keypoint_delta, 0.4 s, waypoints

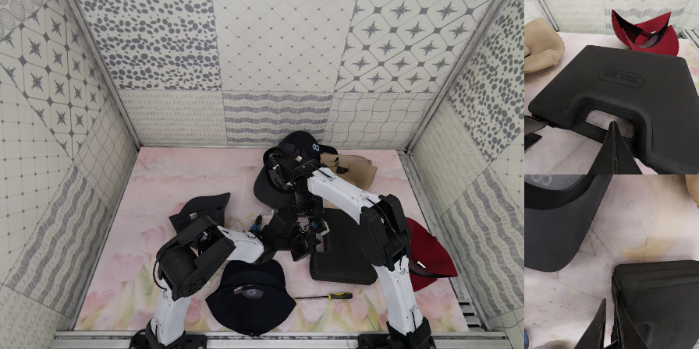R 165 820 488, 20 97 10, 98 -20 -7, 14. L 182 827 392, 84 50 21, 22 4 -97, 0. Camera 884, 1 78 63, 100 -1 0

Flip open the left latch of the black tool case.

R482524505509500491500500491 L496519496490517494490518494
